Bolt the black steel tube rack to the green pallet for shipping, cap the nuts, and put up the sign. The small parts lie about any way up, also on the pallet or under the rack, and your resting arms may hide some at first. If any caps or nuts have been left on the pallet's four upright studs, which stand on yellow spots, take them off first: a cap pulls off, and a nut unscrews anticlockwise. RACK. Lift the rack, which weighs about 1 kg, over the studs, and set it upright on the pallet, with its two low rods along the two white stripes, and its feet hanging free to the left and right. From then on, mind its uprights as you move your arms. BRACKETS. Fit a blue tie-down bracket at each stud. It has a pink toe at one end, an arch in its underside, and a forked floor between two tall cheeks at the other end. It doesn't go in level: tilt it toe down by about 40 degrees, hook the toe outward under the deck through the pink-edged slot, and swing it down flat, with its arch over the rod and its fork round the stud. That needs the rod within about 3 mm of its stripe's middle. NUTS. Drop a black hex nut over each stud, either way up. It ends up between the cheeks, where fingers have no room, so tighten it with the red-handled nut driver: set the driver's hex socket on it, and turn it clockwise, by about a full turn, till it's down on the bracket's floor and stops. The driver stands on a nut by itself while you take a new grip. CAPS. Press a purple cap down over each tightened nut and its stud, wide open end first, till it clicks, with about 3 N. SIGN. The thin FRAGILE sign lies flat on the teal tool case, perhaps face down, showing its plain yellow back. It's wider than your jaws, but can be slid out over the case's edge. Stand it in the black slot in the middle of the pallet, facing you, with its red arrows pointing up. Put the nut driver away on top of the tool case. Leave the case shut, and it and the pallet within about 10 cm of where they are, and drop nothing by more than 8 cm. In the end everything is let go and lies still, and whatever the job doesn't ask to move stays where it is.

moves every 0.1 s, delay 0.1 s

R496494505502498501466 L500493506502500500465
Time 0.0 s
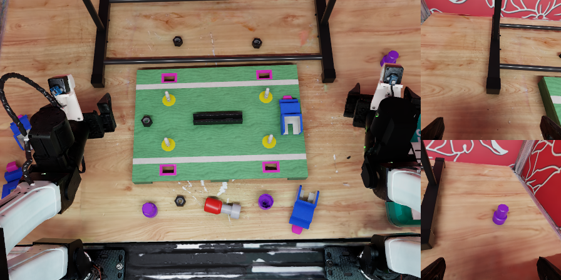C571 R583694345527540588596483478094 L423694340496545589600496506094

R491487510504497502466 L500486511505500500465
R479468525510493504481 L500467527511501501481
R467450539516490505500 L500447543517502501500
R457432550521487508500 L500425558524502502500
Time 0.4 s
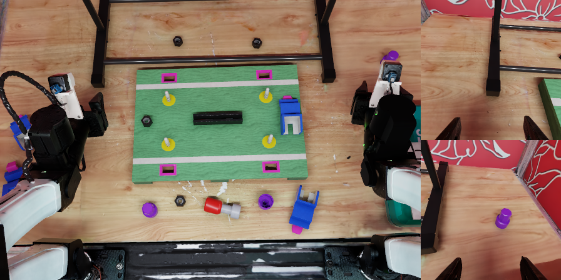C571 R579688349522535591597485482060 L423691344496542591600496506060

R453427553522485509500 L499415563528503503500
R454429554521486510500 L498419563526503504500
R454431554520486510500 L497426561524503504500
R464448552515489508500 L498445557518502504500
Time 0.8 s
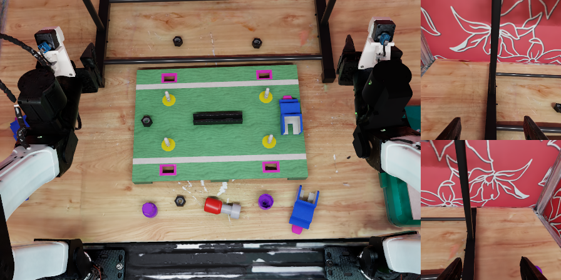C571 R567670364509519598600494492060 L423671362497522597600497504060

R474464550511492506500 L498462553513502503500
R486481541506495504500 L498479542508501503500
R492491533504497503500 L498488533505501502500
R496493519503498502500 L498490519504501501500
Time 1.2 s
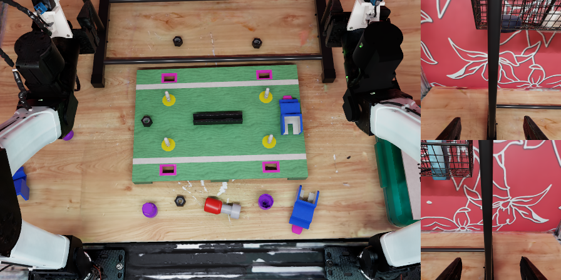C571 R559661380501510599600500499060 L423663379497512599600499503060

R497492511503499502500 L498489511504501501500
R498491506503499502500 L498488506504501501500
R498490505503499502500 L497488506504501501500
R498490505503499502500 L497488506504501501500
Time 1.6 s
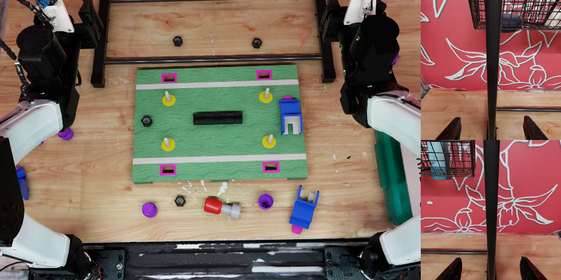C571 R559661382500510599600500500060 L423663380498512599600499502060

R498491505503499502500 L497488505504501501500
R499493504503500502500 L498489504504500501500
R500496503 L500494502
R500499501 L501498502
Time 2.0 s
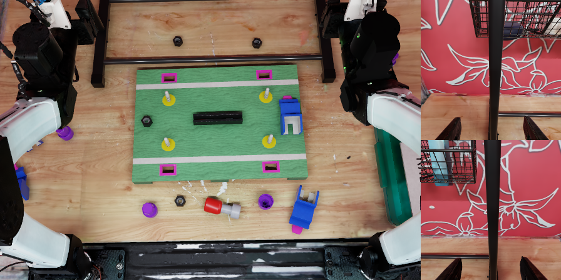C571 R558659383499508600600501501060 L422660381498508600600500502060

hold
R500498500
hold
hold
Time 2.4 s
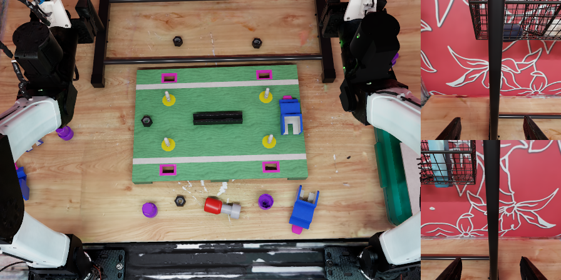C571 R558659383499507600600502501060 L422660382498508600600500502060

hold
hold
R501503506 L501501506
R501505511 L501503512
R502507518 L502504518500501500500
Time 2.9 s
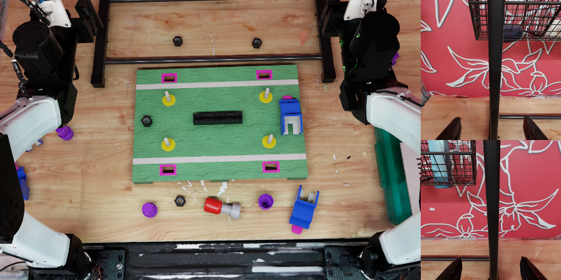C571 R558659384499507600600502501060 L422660383498508600600500502060

R503508520 L502506521
R504506522 L503505522
R503504523 L503503523
R502502521 L503503521
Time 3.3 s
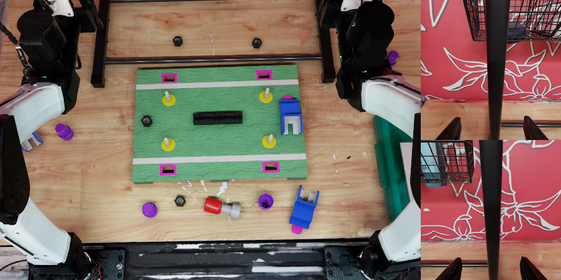C571 R558661392500507600600502500060 L422661391498507600600500502060

R502502519 L502504519
R502503511 L503506512
R502505505 L503508505497501500500
R502507501497499499460 L503509501496501500460
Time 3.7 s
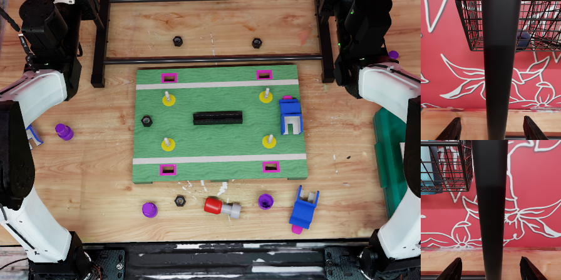C571 R558660396500505600600502500060 L422660396498505600600500502060

R502507501497499499460 L502509500496501500460
R502507501497500499466 L502509500496501500465
R502507500497500499486 L502508500496501500486
R501507500497500499492 L501508499497500500493
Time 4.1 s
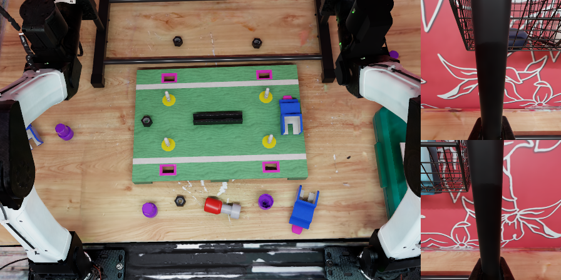C571 R559660397499505600600501501015 L423660396499505600600500501014

R501507500497500501493 L500508500497499500493
R500507500497500502493 L499508500497499500493
R501507500497500502490 L499508500497499500490
R501507500 L499508499497500500490
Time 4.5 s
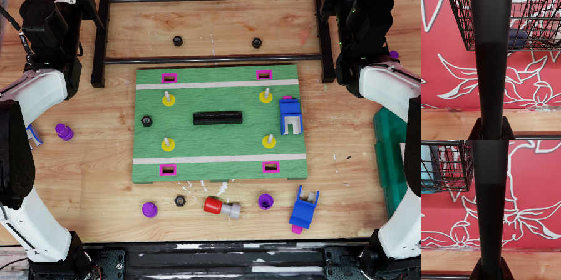C571 R559660397499505600600500501015 L423660396499505600600500501014

R500507500 L499508499
R501507499 L499508499
R500506499 L501507499
R500506499 L500507499
R500506499 L500507499
R500506499 L500507499
R500506499 L500506499
R500506499 L500505499
R501506499 L500505499
R500506499 L500505499
R500504500 L500505499
R500504500 L500505499
R501504500 L500505499
R500504500 L500505499
R500504499 L500504499
R500504500 L500505499
R501504500 L500505499
R500504500 L500504499
R500504499 L500504499
R500500500 L500500500
R500497500497500501490 L500496500497500500490
R500491500494500500490 L500491500494500500490
R500486500492500500490 L500486500492500500490
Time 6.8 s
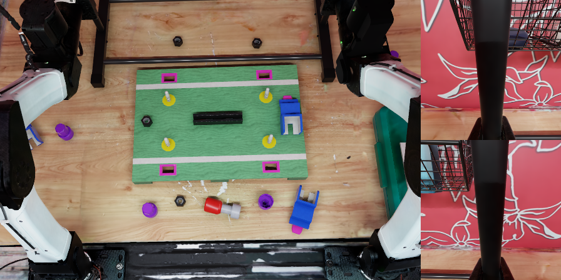C571 R559660397498508600600500502015 L423660396499507600600500501014

R500472499493500499490 L500472501492500500490
R501458499495501499490 L500458501495500500490
R501444499 L501443501
R502429500503501499490 L501429501
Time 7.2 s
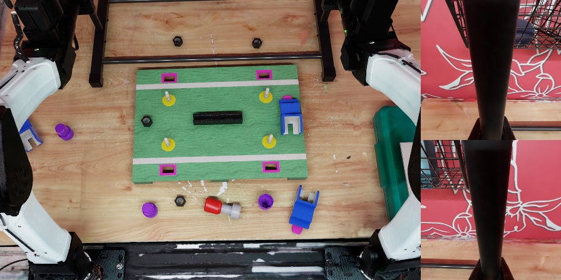C571 R558659398497523597600500503015 L422659397498522597600500502014

R502420500508501499490 L502420501508501500490
R502411500513501499490 L501411502513501500490
R502410500518501500490 L502410501517501500490
R502407500522501500490 L501407502521501500490
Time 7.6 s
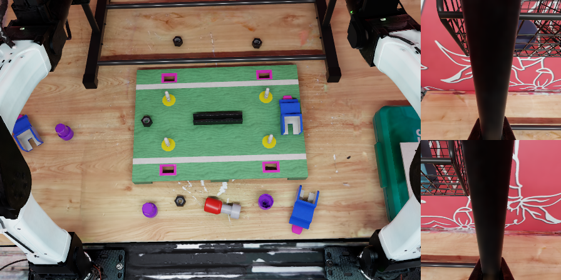C571 R558655398498535594600500502015 L422655397498534594600500502014

R502410501524501500490 L502409502524501500490
R502411501526501500490 L501411502525501500490
R502412501527501500490 L502411503526501500490
R502412502527501500490 L502412503527501500490
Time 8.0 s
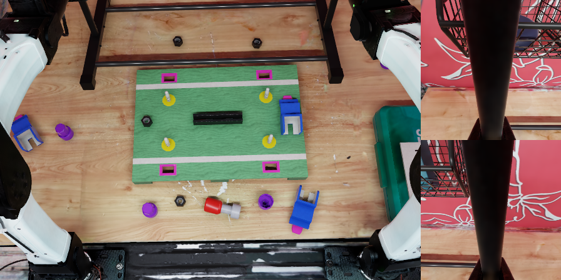C571 R558654398498537593600500502015 L422654397498537593600500502014

R502412502527501500490 L502412503527501500490
R502413502528501500490 L501412503527501500490
R502414502528501500490 L501414503527501500490
R502416503528501500490 L501416504528501500490
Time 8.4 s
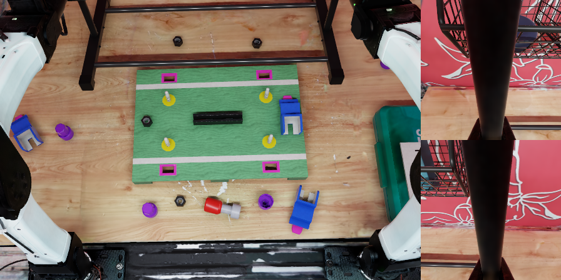C571 R558653397498538592600501502015 L422652396498538593600501502014

R502420506528501499490 L502422506527501499490
R501432507525501499490 L501435507525501499490
R501449509522501499490 L501452509521501499490
R501465509517501499490 L501468509517501499490
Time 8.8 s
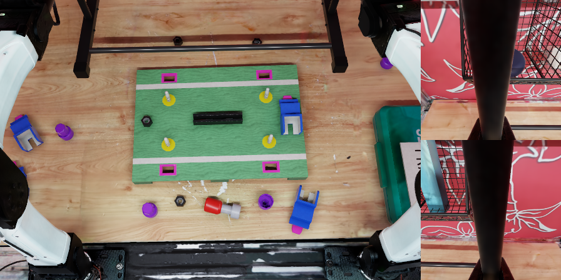C571 R558640396498528596600501502015 L422640396498527596600500502014

R501476509514501499490 L501478508513501500490
R501480508512501500490 L501482507511501500490
R501483507510500500490 L501485507510501500490
R500486506509500500490 L501489506508501500490
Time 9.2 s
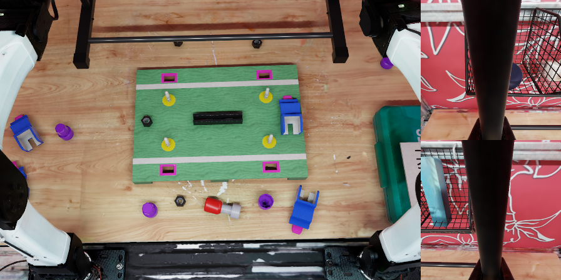C571 R558635397498520598600501502015 L422635397498520598600500502014

R500491505507500500490 L501493505506501500490
R500495504505500500490 L501497504504501500490
R500500503 L501502504
R500505503 L501507503
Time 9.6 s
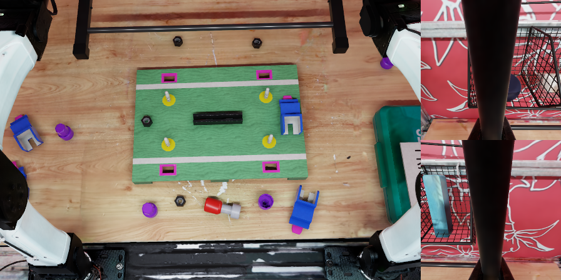C571 R558630398498513599600500502015 L422630398498512599600500502014

R500509502 L501511502
R500511502 L500512501497500500490
R500510501 L500511500496500500490
R500508501 L500508500497500500490
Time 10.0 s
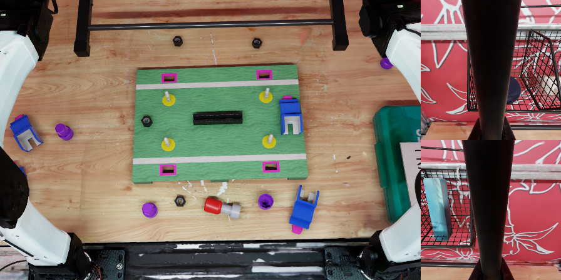C571 R558631399498513599600500502015 L422631398499512599600500501014

R500504500 L500505499
R500502500 L500503499
L500502499
L500502499
R500501496 L501502495
R500501493 L501502492
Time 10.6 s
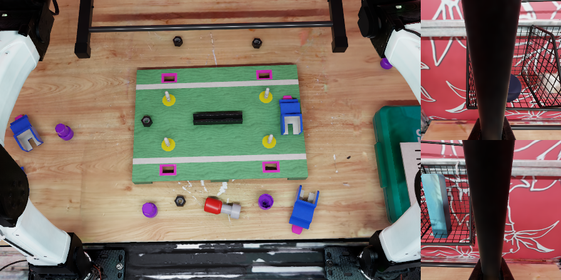C571 R558633399498514599600500502015 L422632399499513599600500501014

R501500483 L501501482
R501495474 L501496472
R502485460 L502486458
R503471450506500500490 L503473448505499500490
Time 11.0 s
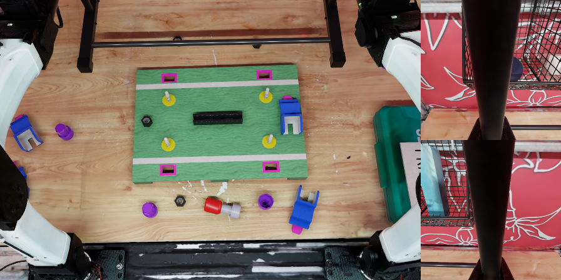C571 R558643394498523597600500502015 L422642393499522598600500501014

R504462445507500500490 L503464442507499500490
R504461444508500500490 L503464441507498500490
R504469445506500499490 L502472442505498500490
R505480445502500499490 L502484443502498499490
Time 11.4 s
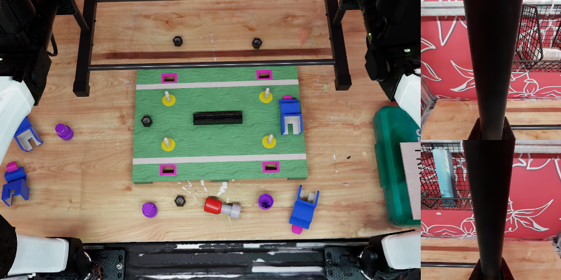C571 R560637377497518598600501503015 L424635376499517598600501501014

R505489446 L501494444499497499490
R505495446498500499490 L501499444497497499490
R505497444 L501501443497497500490
R505497443498500499490 L500501443497497500490
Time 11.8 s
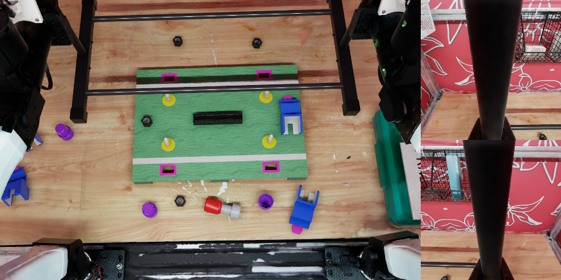C571 R561635361497519598600501503015 L425633358499518598600501501014

R504496443 L499500443498497499490
R504496444 L499500445499497499490
R503498451 L498502452499497499490
R503502458500501499490 L498505459499497499490
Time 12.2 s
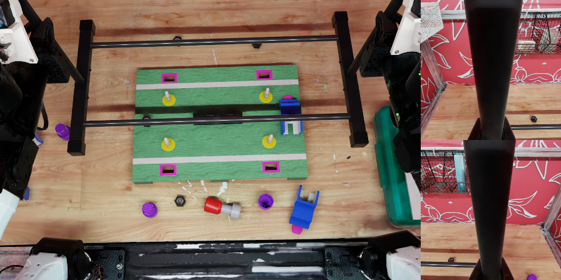C571 R562633345496518598600501504014 L426632343499517599600501501014

R502511470 L498513471499497499490
R501519477499501500490 L498521478499497499490
R501526487 L497530487498497499490
R501529493500500500490 L497532494499497499490
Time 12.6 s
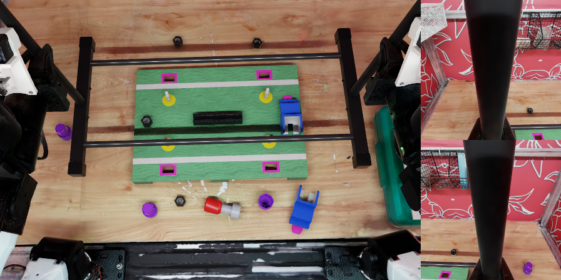C571 R563638335496518598600501504014 L427637332499517599600501501014

R501525497 L497527498501497499490
R501518498504501500490 L497519500503497499490
R500506499506500500490 L497509500505497499490
R500499500508500500490 L497502500507497499490
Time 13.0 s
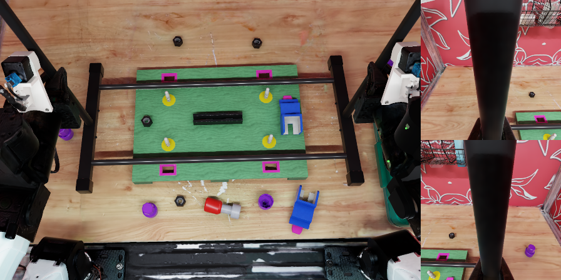C571 R563651334496525597600501504014 L427650331499523597600501501014

R500495500508500500490 L497498500507497499490
R500494500507500500490 L497497500507497499490
R501489500507500500490 L497493500506497499490
R501489500506500500490 L497491500505497499490
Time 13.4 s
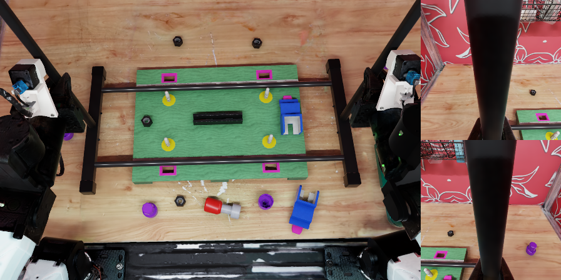C571 R563655334496523597600501504014 L427653331499522598600501501014

R500488500505500500490 L497490500505497499490
R500488500505500500490 L497491500505497499490
R500488500505500500490 L497491500504497499490
R500488500505500500490 L497490500504497499490
